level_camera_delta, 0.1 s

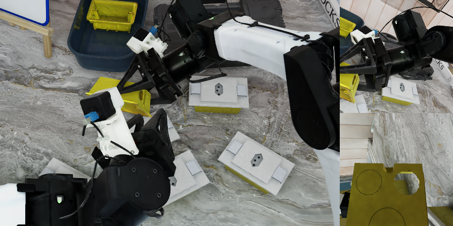R -72 633 443, -85 40 -33, 35 91 20, 62. L -27 516 316, 23 20 95, 88 -47 -11, 35. Camera 746, 1 84 54, 100 -1 0

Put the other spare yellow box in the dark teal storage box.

R519464493479513503459 L500500500500500500501
